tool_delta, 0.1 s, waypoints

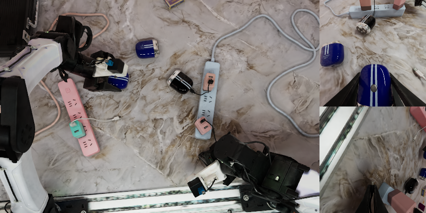R 125 776 53, -49 85 20, -47 -45 75, 7. L -115 781 275, 74 66 -11, -17 3 -99, 57. Camera 813, 1 97 24, 100 -1 0

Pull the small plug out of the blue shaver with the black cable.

R508503500500506496493 L487507506497500498459
